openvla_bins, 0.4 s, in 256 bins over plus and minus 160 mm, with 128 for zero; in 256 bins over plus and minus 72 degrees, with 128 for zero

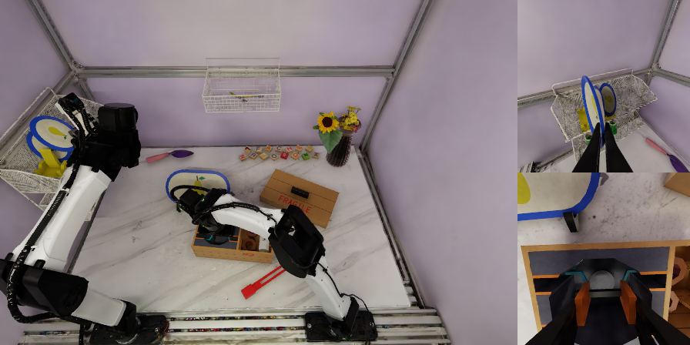R -130 189 873, 2 38 92, 100 8 -5, 62. L -459 -99 647, -91 -24 35, 42 -67 62, 4. Camera 881, 0 -63 -77

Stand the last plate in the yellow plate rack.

128 128 128 128 128 128 168 128 128 128 128 128 128 0
